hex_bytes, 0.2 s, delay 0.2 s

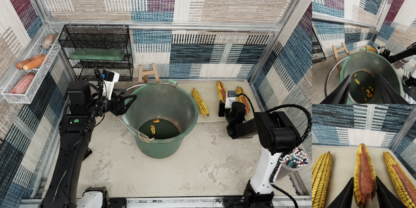R 391 807 650, 8 29 95, 99 -12 -5, 47. L -97 531 460, 73 24 64, 69 -26 -68, 59. Camera 885, 1 79 62, 100 -1 0

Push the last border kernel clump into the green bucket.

7F67FC8018007F7803F7E7FA7FF7FD7FF7F97F75DB
